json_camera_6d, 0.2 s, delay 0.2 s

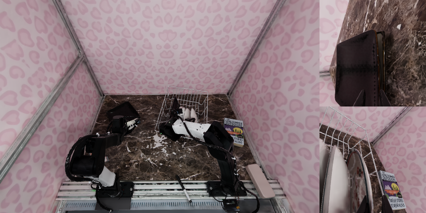R 203 83 834, 69 -43 59, 60 -12 -79, 18. L -226 119 946, 6 -21 97, 43 89 17, 19. Camera 876, -1 -64 -77
{"right": {"position": [0.203, 0.083, 0.834], "rotation": [-0.405, -0.897, -0.177, 0.601, -0.115, -0.791], "gripper": 0.018}, "left": {"position": [-0.226, 0.119, 0.946], "rotation": [0.903, -0.404, -0.148, 0.425, 0.889, 0.167], "gripper": 0.019}}

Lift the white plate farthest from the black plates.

{"right": {"position": [0.205, 0.082, 0.840], "rotation": [-0.401, -0.899, -0.175, 0.610, -0.119, -0.783], "gripper": 0.000}, "left": {"position": [-0.226, 0.116, 0.946], "rotation": [0.903, -0.402, -0.152, 0.425, 0.889, 0.173], "gripper": 0.020}}
